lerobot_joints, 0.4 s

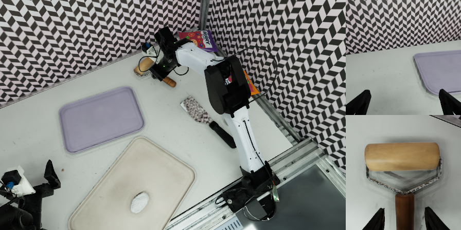R joints 2 135 111 -37 -11 -19, 571 -247 36, 45 20 -87, 41 -91 1, 53. L joints 3 90 13 69 16 3, 368 282 113, 96 -22 -15, -22 -98 -2, 93. Camera -3 -5 804, 42 -23 -88, -48 -87 -1
{"right_j1.pos": 2.3, "right_j2.pos": 135.1, "right_j3.pos": 111.1, "right_j4.pos": -37.4, "right_j5.pos": -10.9, "right_j6.pos": -19.3, "right_grip.pos": 57, "left_j1.pos": 3.4, "left_j2.pos": 89.7, "left_j3.pos": 12.8, "left_j4.pos": 69.1, "left_j5.pos": 15.9, "left_j6.pos": 3.2, "left_grip.pos": 100}

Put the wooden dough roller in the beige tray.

{"right_j1.pos": 2.2, "right_j2.pos": 135.7, "right_j3.pos": 107.4, "right_j4.pos": -32.8, "right_j5.pos": -11.2, "right_j6.pos": -18.7, "right_grip.pos": 57, "left_j1.pos": 3.4, "left_j2.pos": 89.7, "left_j3.pos": 12.8, "left_j4.pos": 69.1, "left_j5.pos": 15.9, "left_j6.pos": 3.2, "left_grip.pos": 100}
